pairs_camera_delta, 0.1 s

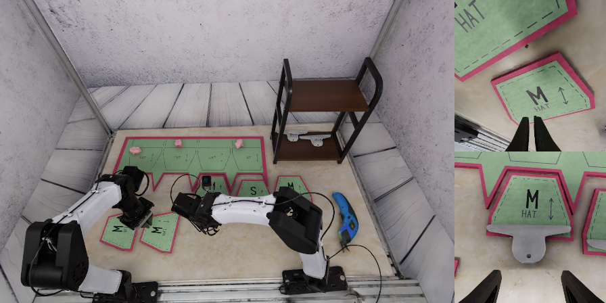R -63 200 885, 1 4 100, 100 -5 -1, 63. L -283 259 858, 19 68 71, 52 -68 52, 4. Camera 892, -3 -62 -79

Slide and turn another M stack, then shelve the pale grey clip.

R: position x=+0 y=+2 z=+12 rotation rx=-0.2 ry=+0.2 rz=-0.2 grip=+10 | L: position x=+0 y=+0 z=+0 rotation rx=+0.0 ry=+0.0 rz=+0.0 grip=-1
